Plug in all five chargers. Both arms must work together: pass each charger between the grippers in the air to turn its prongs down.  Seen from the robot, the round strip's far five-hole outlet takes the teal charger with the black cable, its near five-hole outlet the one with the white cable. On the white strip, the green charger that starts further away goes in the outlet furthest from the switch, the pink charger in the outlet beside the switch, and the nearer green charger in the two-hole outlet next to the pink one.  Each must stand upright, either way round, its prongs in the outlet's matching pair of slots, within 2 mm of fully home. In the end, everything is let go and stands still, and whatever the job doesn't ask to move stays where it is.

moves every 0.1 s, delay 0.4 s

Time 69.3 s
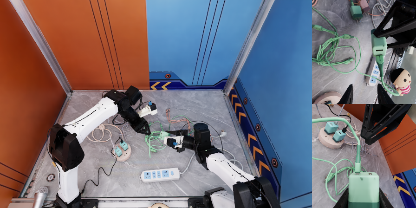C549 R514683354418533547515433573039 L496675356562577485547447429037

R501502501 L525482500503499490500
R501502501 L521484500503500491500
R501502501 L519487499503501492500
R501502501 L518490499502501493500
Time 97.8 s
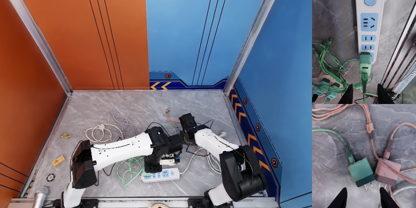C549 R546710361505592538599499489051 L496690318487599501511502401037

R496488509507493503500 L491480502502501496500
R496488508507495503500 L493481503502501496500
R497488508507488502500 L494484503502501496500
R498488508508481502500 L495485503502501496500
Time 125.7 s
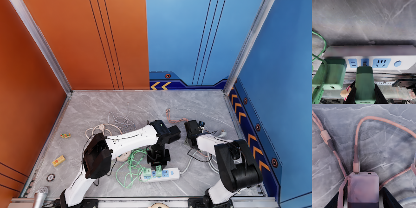C549 R558721363520588543591500458057 L506703320503594467600500509025

hold
R500500500500500500471
R501500500500500500471 L500501500
R500499501500500500484 L500502500
R500499501501500500489 L500503500
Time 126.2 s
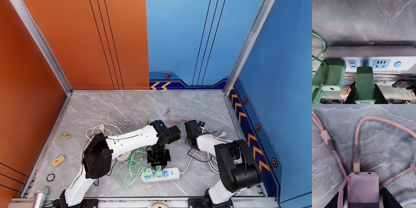C549 R558721363520588543591500458057 L506704320503594467600500509025

R500499501501500500489 L500504500
R500499501501500500489 L501504500
L501502500
hold
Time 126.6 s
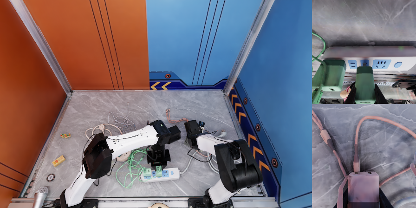C549 R558721363520588543591500458039 L506704320503594467600500509025

hold
hold
hold
hold
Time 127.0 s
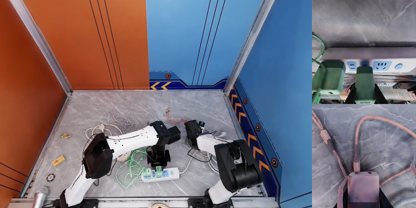C549 R558721363520588543591500458039 L506705320503594467600500509025

hold
L500505500
L500510500
L500512500
L501508501
L500511501
L500513501
L500516501
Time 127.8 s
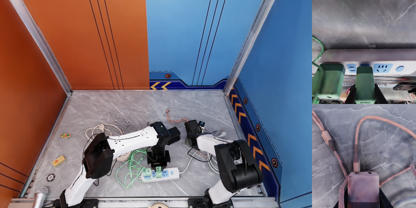C549 R558720364520588543591500458039 L506707320503594466600500510025

L500517501
L501515501
L501515501
L501515501
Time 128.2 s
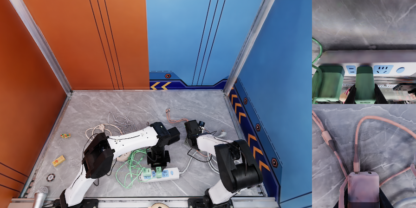C549 R558720364520588543591500458039 L506708320503594466599500510025

L501515501
L501515501
L501515501
L501515501
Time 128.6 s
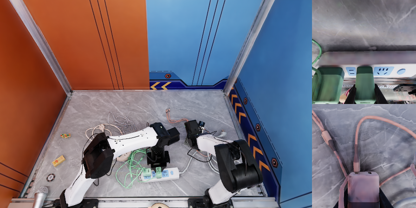C549 R558720364520588543591500458039 L506708320504594466599500510025

L501515501
L501515501
L501515501
L501515501
L501515501
L501515501
L501515501
R498492503505500497490 L501511500501500501514
R496483507510500494490 L501508500501500500513
R497478512515501492490 L501502500501500500510
R498476517519502490490 L502492500
R503478520523503489490 L502477502
R506480522525503488490 L502464504502501498500
R507479523526503489490 L501452509504501496500
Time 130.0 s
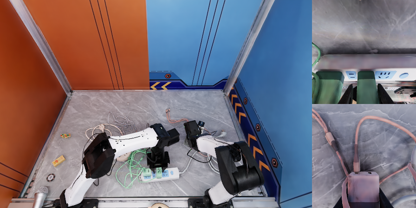C549 R557717364522584549592499460039 L506710320503594466600500510038

R505476526526502489490 L497449511504501496500
R503477525523502491490 L493452511504501496500
R502474526523502489490 L491455513507503493500
R502472525524503487490 L490459514509505490500
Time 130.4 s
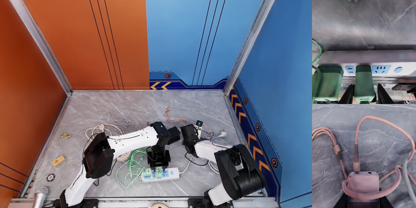C549 R558715367530571563591498459039 L508704321505594467600498510038

R500462523523503484490 L490460516511508487500
R498453521521503483490 L491463517512509485500
R493454514518497485490 L493468519513510484500
R489462508514490487490 L496472520514510483500
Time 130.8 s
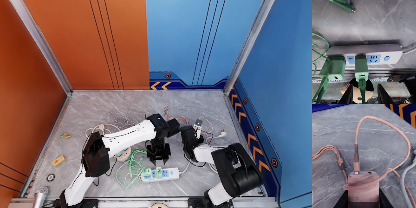C549 R559709373536554576591497459039 L507695325509595471599493508038

R485470501511484488490 L498472521515511482500
R481475497509479489490 L500470522516511481500
R475476498509475491490 L501468523516511480500
R471476499509473492490 L501468523516511480500
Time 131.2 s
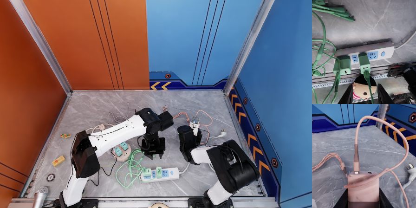C549 R557700377539537584592490462039 L503688329517596477598482500038

R469476500509472492490 L502468522516511479500
R469476499509471492490 L503467521515512479500
R469477498509471492490 L504466520515512478500
R470477497508471493490 L505465520516512478500
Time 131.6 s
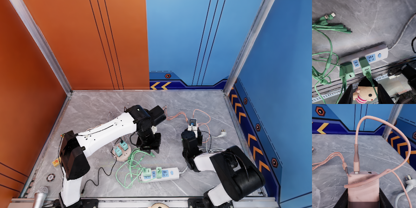C549 R553697373523530593596479483039 L500683336529595486594470488038

R470477496508471493490 L505465519516513478500
R469478495508470492490 L506463519516513478500
R469481493507470491490 L506462520517513477500
R469485492506469491490 L505462519517513477500
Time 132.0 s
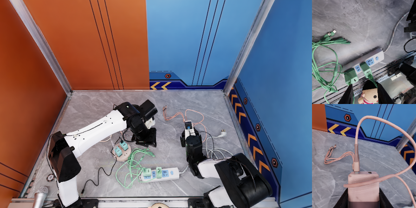C549 R547694371504526596596472504039 L498680341539592492589460478038

R469487490505469491490 L505461518517513477500
R469489489505469490490 L506459518518513477500
R468490487504469490490 L506458518518514477500
R468490487504469490490 L506458518518514477500
